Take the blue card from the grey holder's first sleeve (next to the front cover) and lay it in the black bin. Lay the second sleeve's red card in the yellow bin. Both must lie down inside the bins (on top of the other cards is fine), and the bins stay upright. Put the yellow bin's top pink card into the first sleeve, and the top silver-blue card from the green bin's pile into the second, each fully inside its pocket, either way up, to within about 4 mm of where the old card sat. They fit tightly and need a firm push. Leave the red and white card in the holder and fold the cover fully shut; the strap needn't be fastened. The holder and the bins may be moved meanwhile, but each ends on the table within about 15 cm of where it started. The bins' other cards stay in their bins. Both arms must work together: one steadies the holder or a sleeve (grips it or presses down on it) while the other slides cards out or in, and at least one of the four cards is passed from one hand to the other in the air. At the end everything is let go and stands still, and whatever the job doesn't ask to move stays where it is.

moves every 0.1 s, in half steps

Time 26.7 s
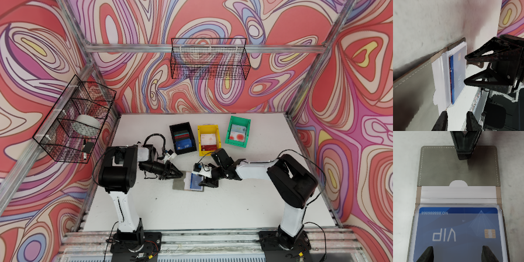C550 R506715346430571505507500600046 L484708349590543488543410497016

R526494497
R530498494
R531502492
R530504494
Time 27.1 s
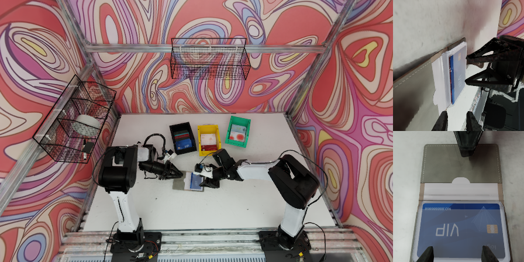C550 R508715345429570504506501600046 L484708349590543488543410497016

R526504497500502494500
R522504498500504494500
R522504498500504494500
R522502498500504494500
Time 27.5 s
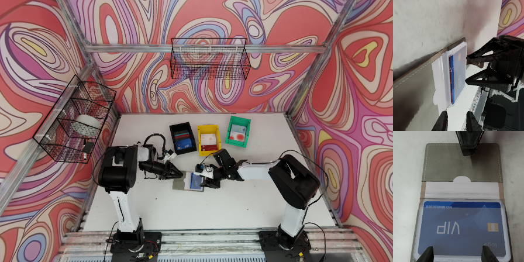C550 R508715345429570504506500600046 L484708349590543488543410497016

R520502499500504492500
R520502499500504492500
R518504499500504492500
R513502503501504496500
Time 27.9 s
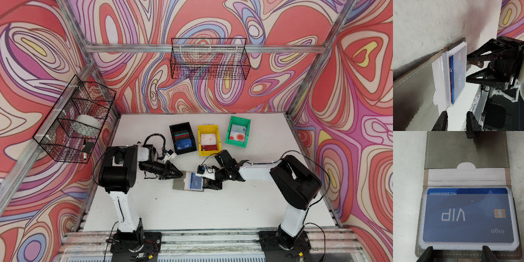C550 R511716343431573502507503600046 L484708349590543488543410497016

R499490511506502500500
R495488512507502502500
R495488512507502502500
R493488512505502505500
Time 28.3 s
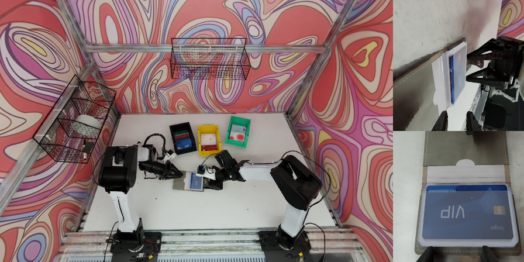C550 R512717343433574503508503600046 L484708349590543488543410497016

R492488510505500505500
R492488508505500505500
R492488508505500505500
R492488508503500505500
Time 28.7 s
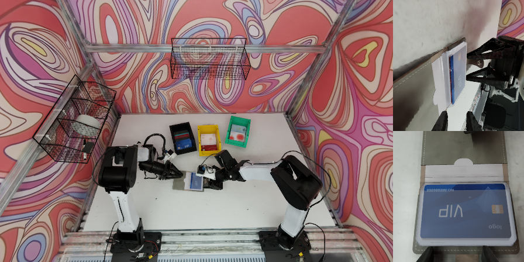C550 R512717344433574504508502600046 L484708349590543488543410497016

R491488506503500505500
R491488504503498505500
R491488504503498505500
R492492502
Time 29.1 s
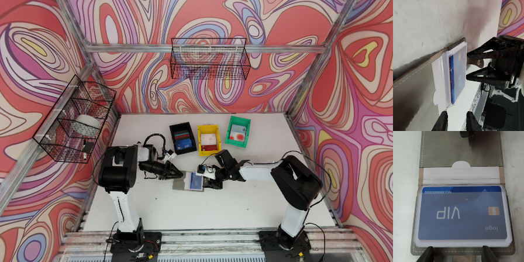C550 R511716344432573505508501600046 L484708349590543488543410497016

R494494502
R496494499
R496496499
R498496499
R497498497
R494496500
R488494501502498501500
R488496501
R490496501
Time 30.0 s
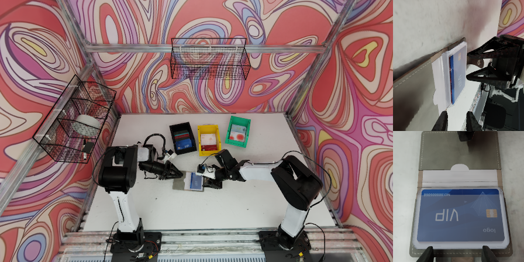C550 R511716345432573506508500600046 L484708349590543488543410497016

R493496504
R493496504
R493496504
R492496502
R493496504
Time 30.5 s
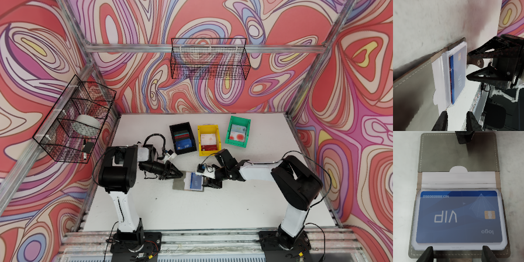C550 R511715345431572506508499600046 L484708349590543488543410497016

R494498502
R498502501
R499504498
R499504498
R499504498
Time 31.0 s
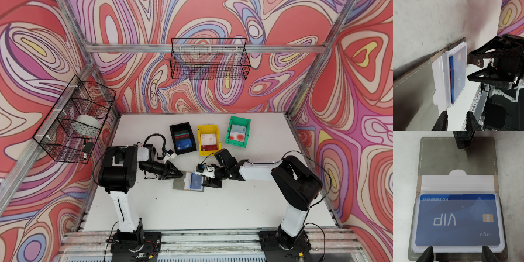C550 R510715345431572506508499600046 L484708349590543488543410497016

R500504500
R502504501
R502504501
R502504501
R502504501
R502504501
R502504501
R502504501
R502504501
R502504501
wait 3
R498504501
R496502499
R494502500
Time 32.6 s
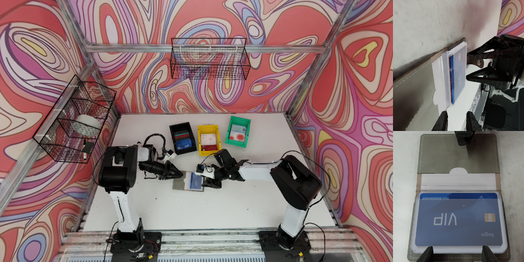C550 R510715345431573506508499600046 L484708349590543488543410497016

R492502502
R488502501
R486502502
R489502499
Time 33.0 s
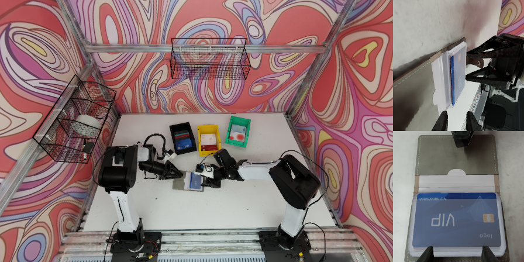C550 R509716346431572506509499600046 L484708349590543488543410497016

R491502498
R495504497
R497504497
R495504497
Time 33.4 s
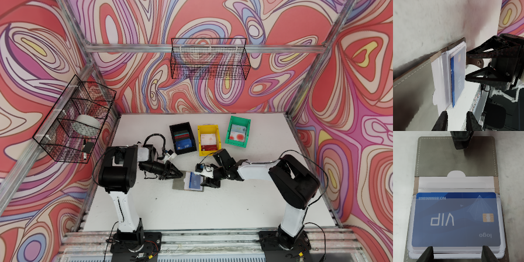C550 R509716346431572507509499600046 L484708349590543488543410497016

R497504497
R497504497
R499504496
R499504496
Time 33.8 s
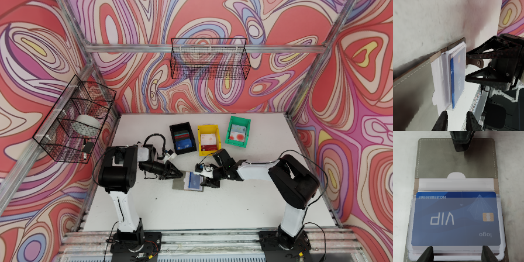C550 R508715346431572507508498600046 L484708349590543488543410497016

R501504496
R501504496
R501504498
R501504498
R501504498
R501504498
R499504496499500488500
R495504497496500478500
R497506497495502464500
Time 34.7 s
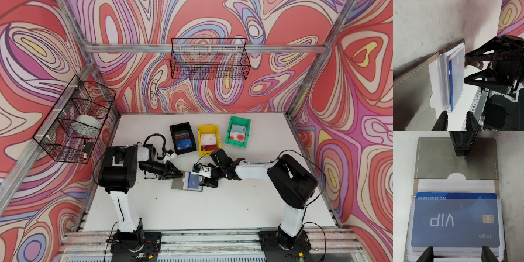C550 R506715346434575507508498600046 L484708349590543488543410497016

R505508497492502454500
R515512496493502448500
R523514494492504444500
R531514492493504456500
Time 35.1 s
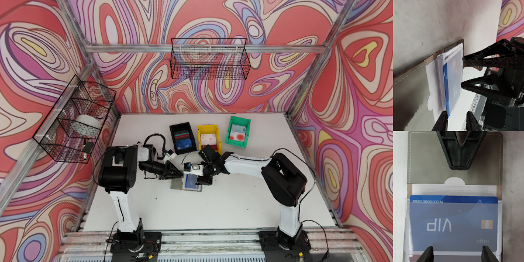C550 R502715347451587506507497600046 L484708349590543488543410497016

R537514490492504471500
R537514490493502481500
R531510492495502487500
R525508493496502491500
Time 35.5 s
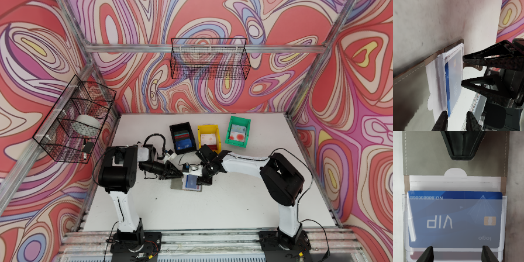C550 R504715347457590506507497600046 L484708349590543488543410497016

R523508494494502493500
R521506494494502493500
R521506494494502493500
R518506491494500493500
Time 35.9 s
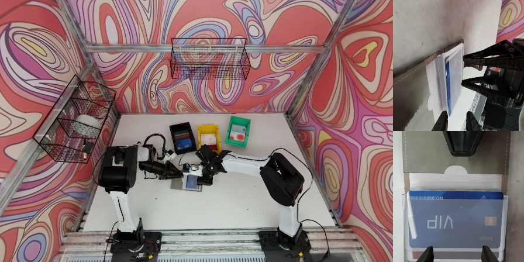C550 R505715346458591505508498600046 L484708349590543488543410497016

R516506490495500495500
R513504493
R511504493
R513504493
R511504493 L505512497500498500500
R511504493 L507522496500496500500
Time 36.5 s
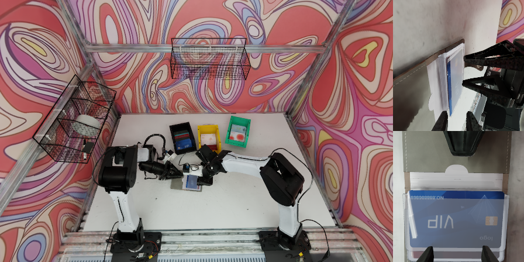C550 R505715346458591505508498600046 L484709349590543489543410497016

R511504495 L511528495
R511504495 L513524501502496499500
R511504493 L511520503
R511504495 L507514504
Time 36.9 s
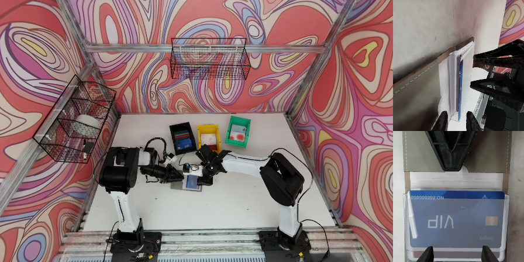C550 R505715346458591505508498600046 L485713347590543490543410498016

R511504495 L512508505
R511504495 L516506506
R511504495 L521506501
R511504495 L519504501
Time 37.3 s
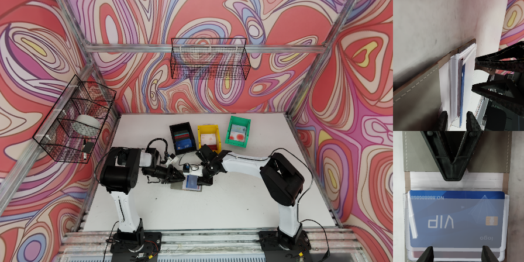C550 R505715346458591505508498600046 L487714347589543490544410499016

R511504495 L513502503
R511504495 L508500506
R511504495 L503498505
R511504495 L503498503
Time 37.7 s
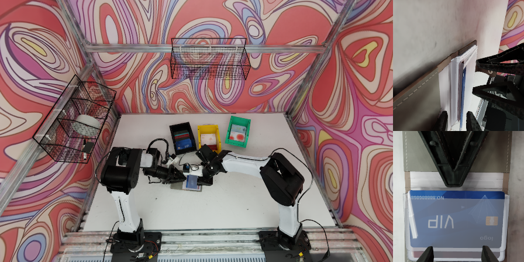C550 R505715346458591505508498600046 L488714347589544490544410499016

R509504496 L502498501
R511504495 L502498501
R509504496 L502498501
R511504495 L502498501
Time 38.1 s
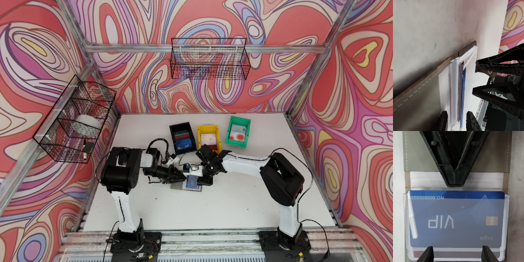C550 R505715346458591505508498600046 L488714348590544491544410499016

R509504496
R509504496
R511504495
R509504496
R509504496 L508498500
R509504496 L514498498
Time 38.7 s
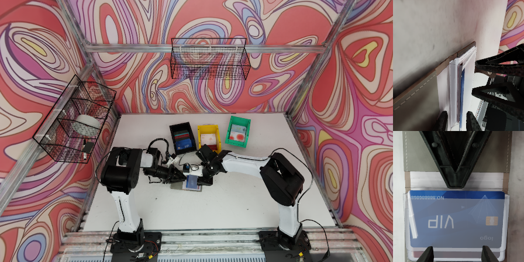C550 R505715346458591505508498600046 L488714348590543491543410498016

R511504495 L512498499
R511504495 L512496499
R509504496 L513494503
R509504496 L511494503
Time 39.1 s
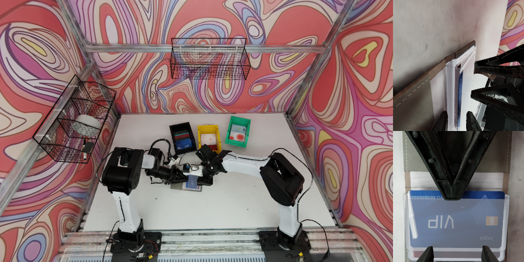C550 R505715346458591505508498600046 L491715347590543490543410499016

R509504496 L507494504
R511504495 L502496506
R511504495 L499496504
R509504496 L499496504
